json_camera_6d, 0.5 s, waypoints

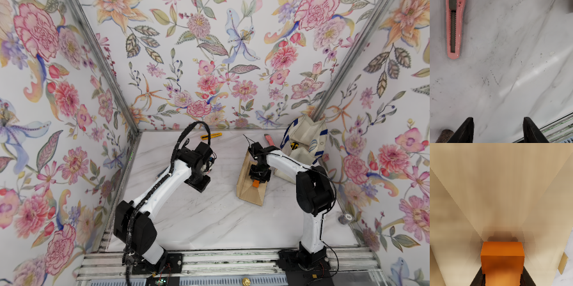R 223 200 957, -1 63 78, 94 27 -21, 30. L -71 187 790, 6 56 83, 83 43 -35, 49. Camera 899, 1 -63 -77
{"right": {"position": [0.223, 0.200, 0.957], "rotation": [0.343, -0.728, 0.594, 0.939, 0.273, -0.208], "gripper": 0.030}, "left": {"position": [-0.071, 0.187, 0.790], "rotation": [0.553, -0.710, 0.437, 0.831, 0.430, -0.353], "gripper": 0.049}}

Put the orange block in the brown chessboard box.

{"right": {"position": [0.224, 0.209, 0.964], "rotation": [0.336, -0.728, 0.598, 0.942, 0.262, -0.210], "gripper": 0.018}, "left": {"position": [-0.071, 0.188, 0.790], "rotation": [0.545, -0.716, 0.436, 0.837, 0.429, -0.340], "gripper": 0.048}}
